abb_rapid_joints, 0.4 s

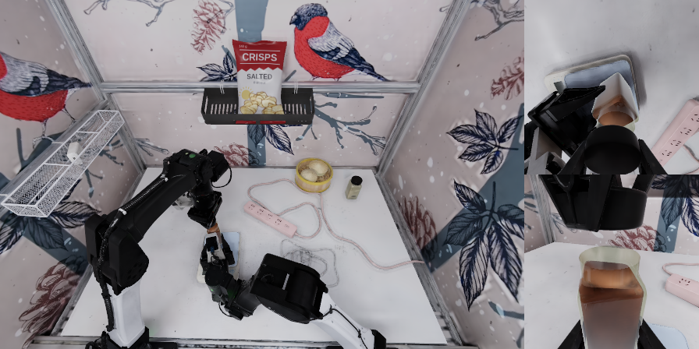R joints 69 137 66 69 55 -1, 315 135 78, 97 26 -3, 26 -97 3, 44. L joints -26 112 112 -89 1 -102, 329 141 172, -1 0 -100, 97 -25 -1, 42. Camera -88 -37 802, 70 2 -71, 2 -100 -1
T_ROB_R: MoveAbsJ [69.2,137.1,66.2,69.0,54.6,-0.7], vmax, fine, tool0;
T_ROB_R: g_MoveTo 43.8;
T_ROB_L: MoveAbsJ [-26.0,112.4,111.8,-89.0,0.8,-102.3], vmax, fine, tool0;
T_ROB_L: g_MoveTo 42.3;

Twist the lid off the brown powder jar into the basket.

T_ROB_R: g_MoveTo 0.0;
T_ROB_L: MoveAbsJ [-26.1,112.8,112.4,-89.4,0.4,-102.4], vmax, fine, tool0;
T_ROB_L: g_MoveTo 0.0;
